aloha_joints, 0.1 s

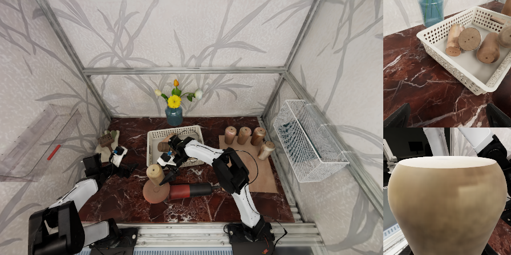R joints 42 124 96 -55 -84 -83, 198 102 195, -66 74 -9, 75 66 -2, 58. L joints 16 75 30 1 45 33, 328 273 125, 68 -55 -48, -62 -79 1, 94. Camera -91 -45 878, 64 -1 -76, -4 -100 -1
[0.286, 1.306, 0.528, 0.017, 0.787, 0.574, 1.00, 0.742, 2.171, 1.669, -0.968, -1.474, -1.440, 0.62]

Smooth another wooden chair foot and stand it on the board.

[0.284, 1.305, 0.533, 0.019, 0.788, 0.575, 1.00, 0.740, 2.206, 1.628, -0.898, -1.472, -1.452, 0.20]
